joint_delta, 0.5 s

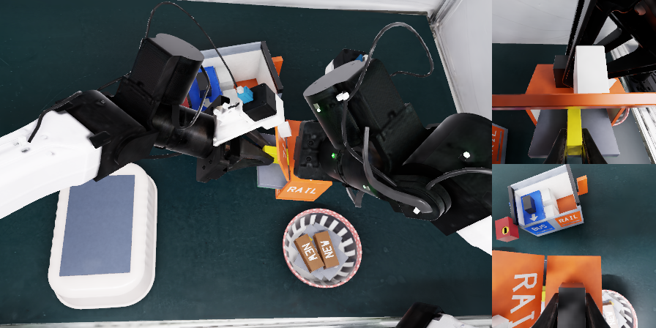R joints 41 69 71 -59 17 41, 255 -143 244, 58 13 -81, -2 -99 -17, 22. L joints -42 97 71 -13 44 28, 259 -81 211, -5 -89 -46, -100 4 3, 12. Camera 1 2 714, 43 -10 -90, -5 -99 9

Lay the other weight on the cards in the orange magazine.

R503499503513497505478 L471505499541465473488
